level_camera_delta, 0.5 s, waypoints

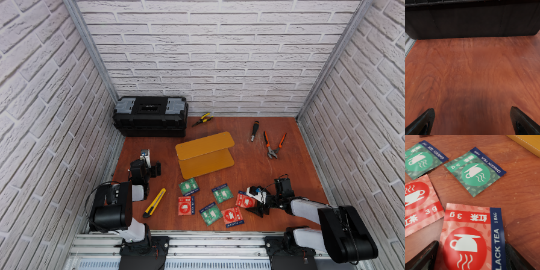R 231 918 304, -72 65 24, 32 0 95, 77. L -283 873 489, -8 51 86, 100 7 5, 89. Camera 931, 0 79 61, 100 0 0

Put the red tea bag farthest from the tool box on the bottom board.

R506464500499501496493 L500500500
